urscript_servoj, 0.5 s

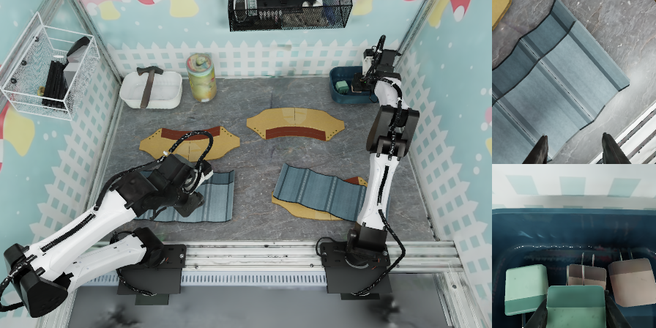R joints -14 150 132 -29 -12 -11, 653 -434 60, 69 2 -72, 2 -100 -1, 40. L joints -45 48 42 -58 -1 1, 142 166 133, 30 -30 -91, -70 -71 0, 42. Camera -169 4 902, 48 1 -88, -1 -100 -2
servoj([-0.2386, 2.6228, 2.3066, -0.5007, -0.2094, -0.1933]) # right
rq_move(149) # right
servoj([-0.7825, 0.8422, 0.7298, -1.0166, -0.0105, 0.0240]) # left
rq_move(144) # left

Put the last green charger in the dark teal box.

servoj([-0.2404, 2.6220, 2.2851, -0.4755, -0.1980, -0.1953]) # right
rq_move(217) # right
rq_move(145) # left
